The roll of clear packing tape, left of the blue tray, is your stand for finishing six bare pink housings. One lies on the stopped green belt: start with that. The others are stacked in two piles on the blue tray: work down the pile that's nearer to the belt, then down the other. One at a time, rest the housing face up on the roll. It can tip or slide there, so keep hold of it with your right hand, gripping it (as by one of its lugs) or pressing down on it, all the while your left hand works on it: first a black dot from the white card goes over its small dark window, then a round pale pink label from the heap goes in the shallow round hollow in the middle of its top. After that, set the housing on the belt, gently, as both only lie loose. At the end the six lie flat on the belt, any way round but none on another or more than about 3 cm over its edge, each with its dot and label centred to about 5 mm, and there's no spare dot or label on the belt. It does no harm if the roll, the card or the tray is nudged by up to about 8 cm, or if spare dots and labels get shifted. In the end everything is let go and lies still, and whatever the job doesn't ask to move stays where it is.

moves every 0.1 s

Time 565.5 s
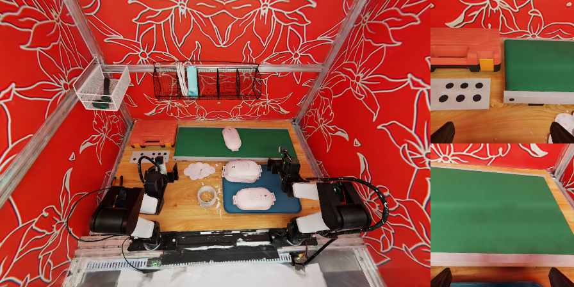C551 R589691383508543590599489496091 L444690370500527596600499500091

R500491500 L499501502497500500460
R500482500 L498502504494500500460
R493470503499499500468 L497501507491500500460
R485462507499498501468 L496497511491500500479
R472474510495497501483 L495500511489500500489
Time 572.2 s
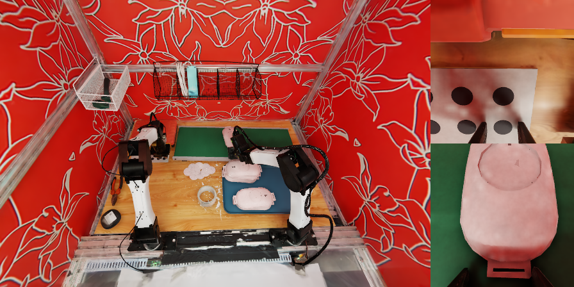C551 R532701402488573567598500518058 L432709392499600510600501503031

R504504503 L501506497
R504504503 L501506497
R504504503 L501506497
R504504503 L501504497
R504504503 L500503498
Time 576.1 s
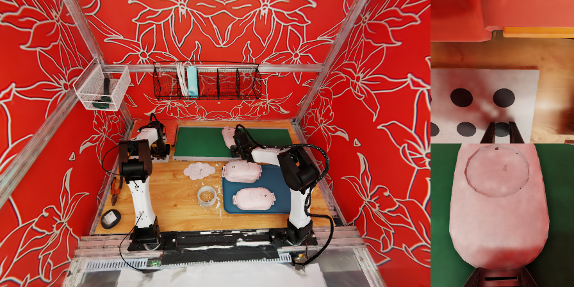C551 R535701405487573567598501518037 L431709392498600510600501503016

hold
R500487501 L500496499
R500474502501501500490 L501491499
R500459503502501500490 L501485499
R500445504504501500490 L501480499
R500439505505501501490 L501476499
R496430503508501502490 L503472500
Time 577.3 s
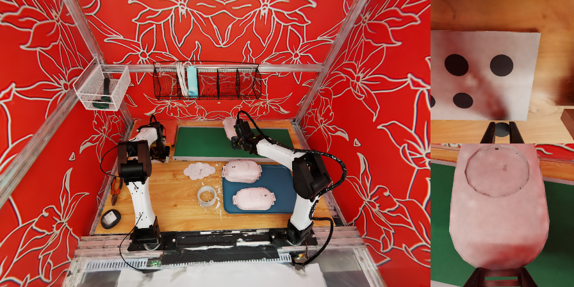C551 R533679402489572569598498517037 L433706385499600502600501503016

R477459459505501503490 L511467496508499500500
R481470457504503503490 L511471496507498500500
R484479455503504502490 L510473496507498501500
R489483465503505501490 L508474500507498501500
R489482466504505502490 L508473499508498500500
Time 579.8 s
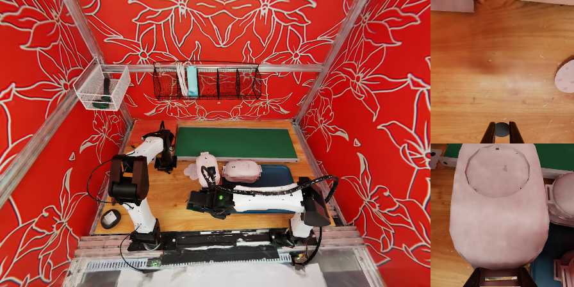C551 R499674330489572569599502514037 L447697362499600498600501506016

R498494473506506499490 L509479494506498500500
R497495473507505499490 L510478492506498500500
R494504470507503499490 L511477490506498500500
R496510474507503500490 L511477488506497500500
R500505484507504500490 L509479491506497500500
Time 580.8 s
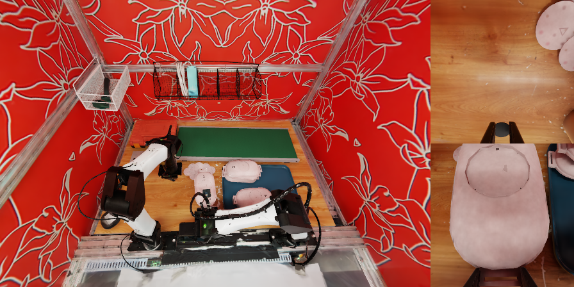C551 R495693316493572569600501508037 L455693348499600496600502507016

R504509494504500500490 L512479481505496499500
R505504493503499500490 L513480482505496499500
R506502492503499499490 L512481485505496499500
R506502492502499498490 L510482488504496499500
R506499493502499498490 L506484494504496499500
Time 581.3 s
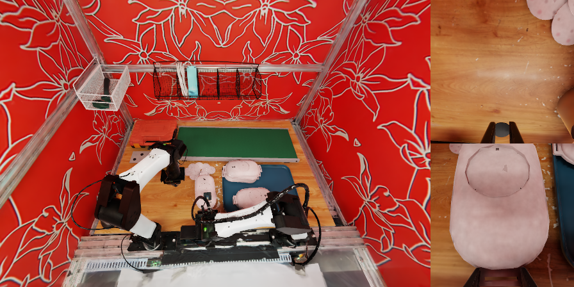C551 R494697315492573568600504508037 L459690341498600495600503508016

R507500494502499497490 L505485496505497499500
R508500494502499496490 L505485496505497498500
R508500494502499496490 L506485495505498498500
R508501493502499496490 L507484495505498498500
R508502492502499496490 L507485495505498498500
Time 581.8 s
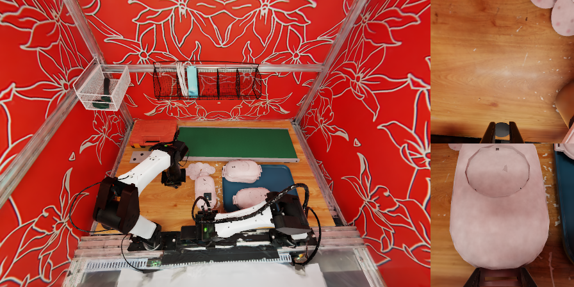C551 R495697315492573568600504508037 L460689338497600495599503510016

R509503492502499496490 L507485495505498498500
R509503492501499496490 L505486497505498498500
R509503492501499496490 L504486500505498498500
R509503492501499495490 L503487501506499498500
R510502492501499495490 L503487502506499498500
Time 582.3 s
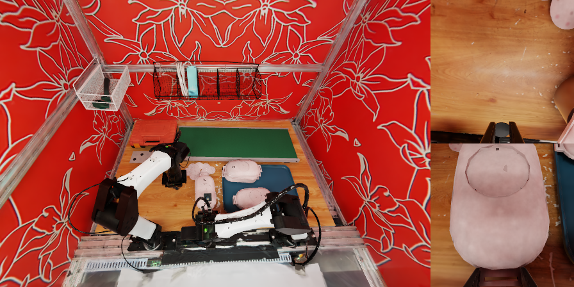C551 R495698315491573568600504508037 L461689336497600494599504510016

R510502492501499495490 L503487502506499498500
R509502492501499495490 L502487503506499498500
R508502493500499496490 L502489503505499498500
R507502495500499496490 L501492503503499498500
R506502498500500497490 L501496503
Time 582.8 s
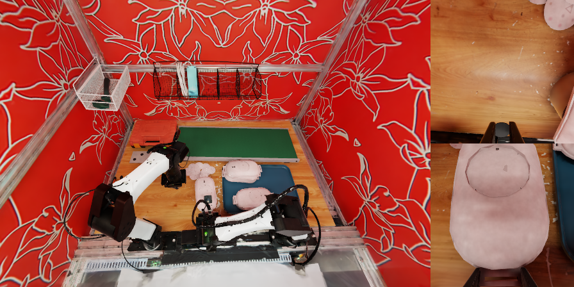C551 R495698313492572569600503509037 L462686336499600498599502511016

R505501499 L502497504
R504501500 L502497504
R503501501 L502498503
R503501501 L501499502
R503501501
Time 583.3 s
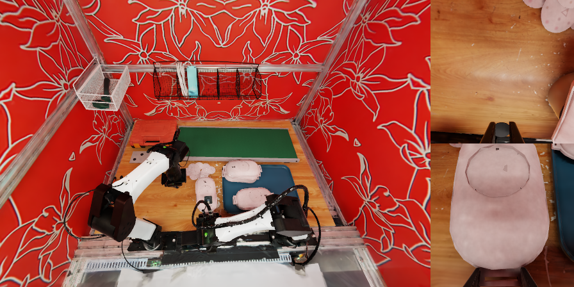C551 R496698312492572569600502509037 L462685337499600499599501511016

R503501501
R503501501
R502501501
R502501501
R502501501
R502501501
R502501501
R502501501
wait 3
R501500500499500499522
R501500500499500499522
R499499498505500501516
R492493498511499506500
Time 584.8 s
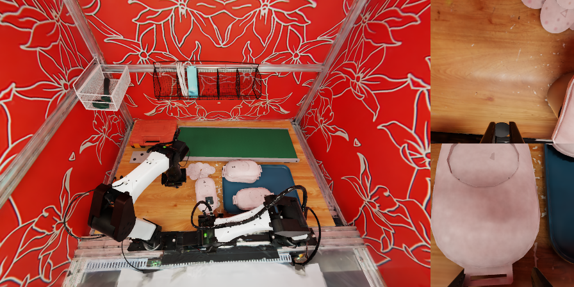C551 R499700312498573568600496508058 L462685337499600499599501511016

R489491499519498508500
R488489498524497508500
R487488502528497509500
R487486506529497511500
R487483508523498511500
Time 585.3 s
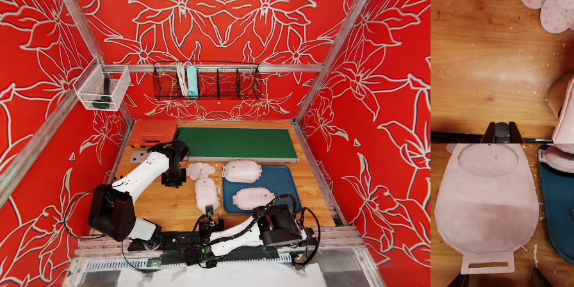C551 R500703311496556583599493510058 L462685337499600499599501511016

R487482506516498511500
R486481504510498510500
R487483502508498509500
R487484501507498508500
R487485501506498508500
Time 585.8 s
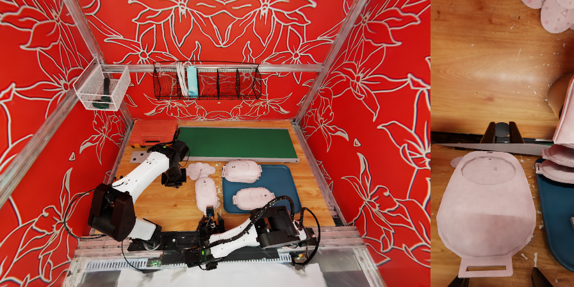C551 R499701312494549587599495510058 L462685337499600499599501511016

R488487500505498507500
R489489500503499506500
R491491500502499505500
R493494499501500504500
R497497499
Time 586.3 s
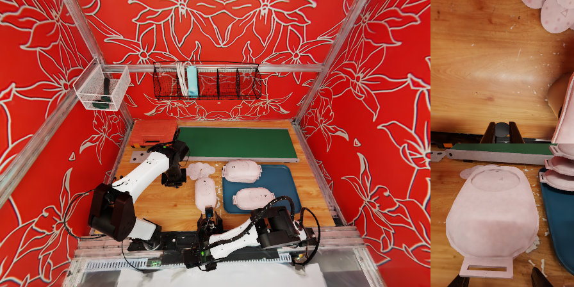C551 R497698312490544589599499511058 L462685337499600499599501511016

R498498499
hold
hold
hold
R500501499499502500488
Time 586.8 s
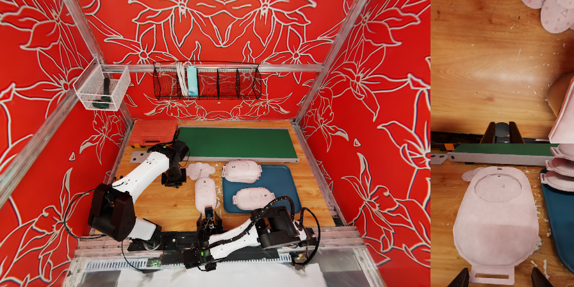C551 R496698312490544589599501511056 L462685337499600499599501511016

R500501499499504500488
R500502499499504499493
R503506500499503497500
R506510501499502495500
R505510501499501495500
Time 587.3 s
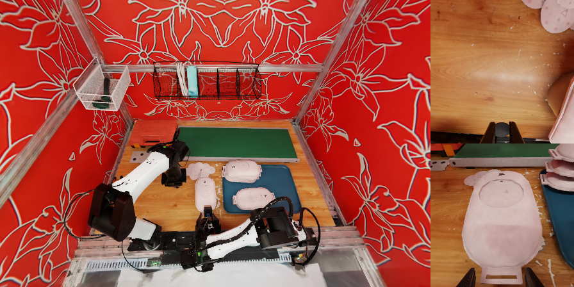C551 R494695312491544589600505508046 L462685337499600499599501511016

R503510500499501495500
R502509500499501495500
R503509501499501495500
R504509501499501495500
R505510501499500496500
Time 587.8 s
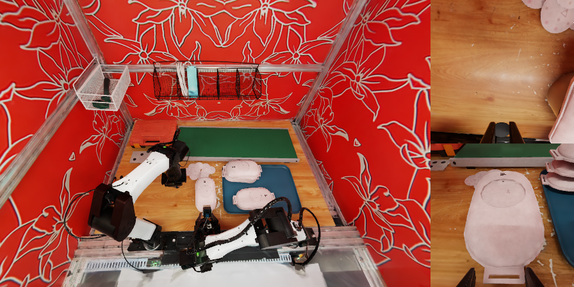C551 R494696312491544590600504508046 L462685337499600499599501511016

R505510501499500496500
R505509501499501496478
R504508501499501497478
R504507501499500497488
R504506501498501497489
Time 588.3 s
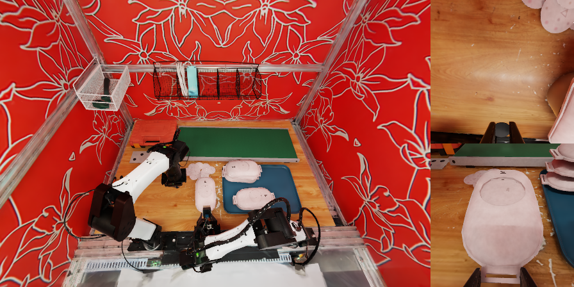C551 R494696312492543590600503508037 L462685337499600499599501511016

R504506500498500498489
R503506499 L511499506
R503506499 L523497513
R503505499 L534496519
R503505499 L538495520
R502505499 L531496516
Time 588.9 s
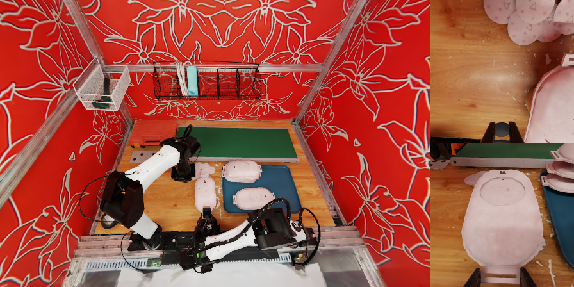C551 R494696312491542590600502509037 L473684344499600500600501508016

R502504499 L532497512500497500500
R502504499 L534499509499497501500
R502504499 L532500506499497501500
R502504499 L528502501499496501500
R502504499 L522503496498496501500
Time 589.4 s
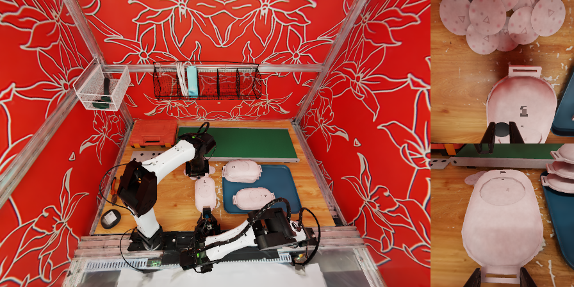C551 R494696312491542590600502509037 L487684348500600500600500508016

R502504499 L520503495498496502500
R502504499 L518503495498497502500
R502504499 L513503495499497502500
R502504499 L508503495499497502500
R502504499 L503504496499497501500
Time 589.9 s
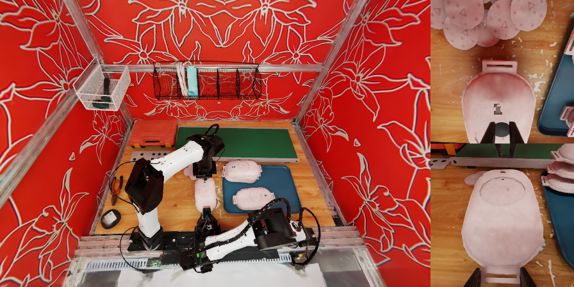C551 R494696312491542590600501509037 L494685347500600500600500509016

R502504499 L500506498499497501500
R502504499 L499507499
R502504499 L498508499
R502504499 L498509498
R502504499 L497510497
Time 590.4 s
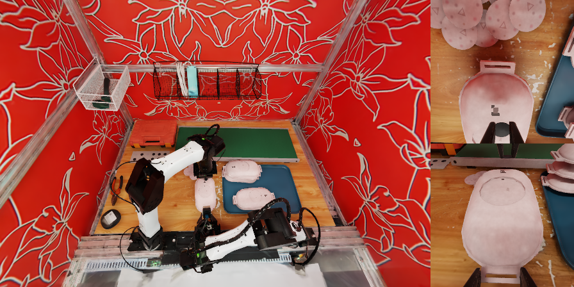C551 R494696312491542590600501509037 L495685347500600500599499510016

R502504499 L497511496498499502500
R502504499 L496511496498499503500
R502504499 L496511496498499502500
R502504499 L496510496498499502500
R502504499 L496510496498499502500
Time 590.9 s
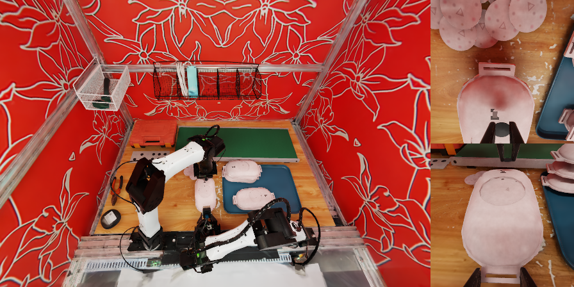C551 R494697312491542590600501509037 L495686347500600500599500510016

R502504499 L496509496498499502500
R502504499 L496509496498499502500
R502504499 L495509495498499503500
R502503499 L495509495498499503500
R502503499 L496507496498499502500
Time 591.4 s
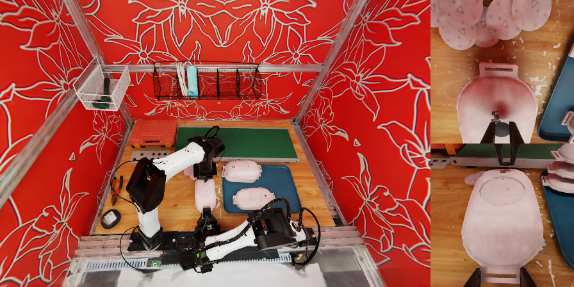C551 R494697312491542590600501509037 L494688346499600499599501511016

R502504499 L498504498
R502504499
R502503499
R502503499
R502503499
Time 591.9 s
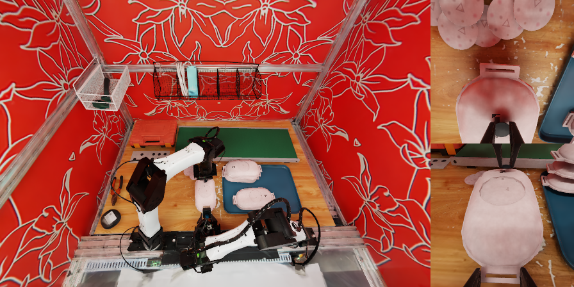C551 R494697312491542590600501509037 L494689346499600499599501511016

R502503499
R502503499
R502503499
R502503499
R502503499 L497500501
R502503499 L494500502
R502503499 L493500503
R502503499 L495499502
R502503499 L496497503
R502503499 L497497503
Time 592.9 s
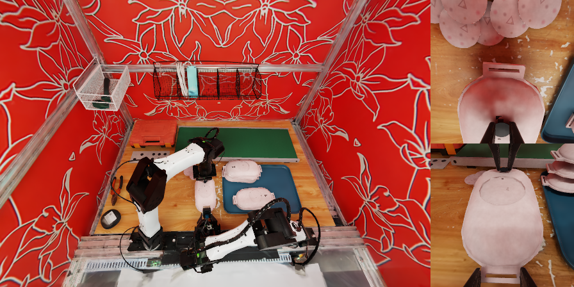C551 R494697312491542590600501509037 L493689346498600498599502511016

R502503499 L497497504
R502503499 L497497504
R502503499 L498497503
R502503499 L499497502
R502503499 L500497501
R502503499 L500497501
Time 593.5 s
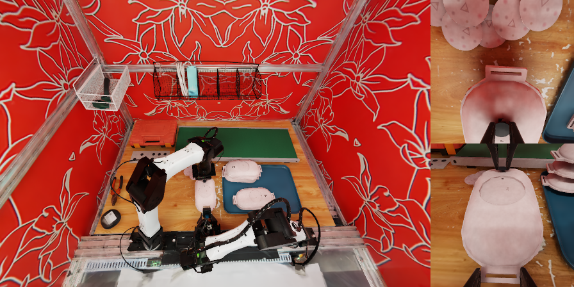C551 R494697312491542590600501509037 L493689347499600498599502511016

R502503499 L500497501
R502503499 L500497501
R502503499 L500497500
R502503499 L500497500
R502503499 L500497500
R502503499
R502503499
R502503499
R502503499
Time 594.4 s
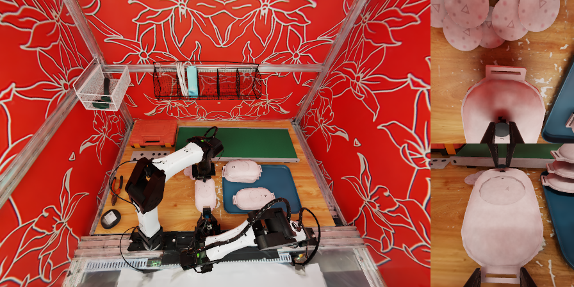C551 R494697311491542590600501509037 L493689347499600499599501511016

R502503499 L500500500500500500514
R502503499 L500500500500500500511
R502503499 L500500500500500500506
R502503499
R502503499
R502503499
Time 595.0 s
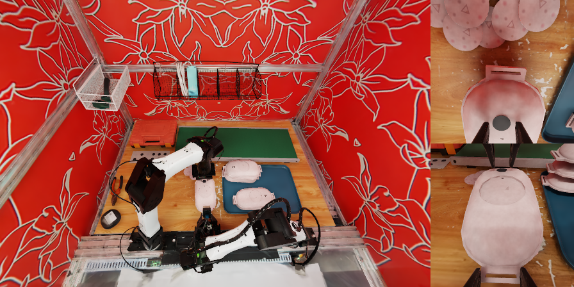C551 R494697311491542590600501509037 L493689347499600499599501511027

R502503499 L502490504500501501539
R502503499 L503479508500501501539
R502503499 L507486521500504502520
R502503499 L509503530499506504500
R502503499 L508524534496508507500
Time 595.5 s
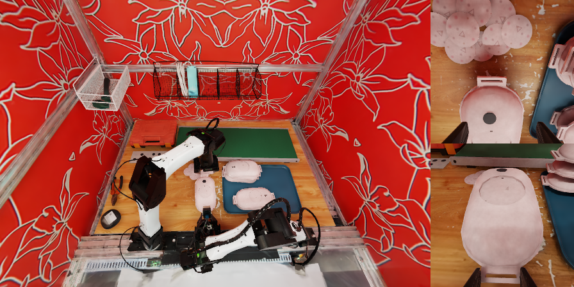C551 R494697311491542590600501509037 L496683355501600503600499508066

R502503499 L504527522495507507500
R502503499 L505523524496508506500
R502503499 L507518527498508504500
R502503499 L510519532499508504500
R502503499 L507522526498507504500
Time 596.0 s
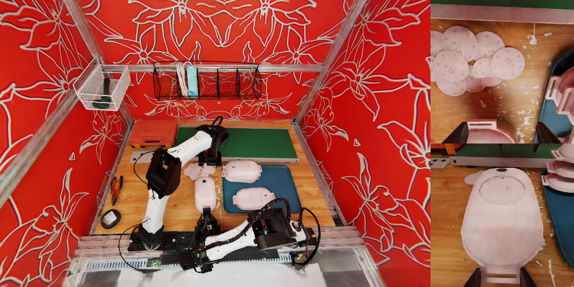C551 R494697311491542590600502509037 L499690366496600502600504500066

R502503499 L504524517497506505500
R502503499 L502523511497505504500
R502502499 L501522509497504503500
R502503499 L501521508497503503500
R502503499 L503519509498502502500
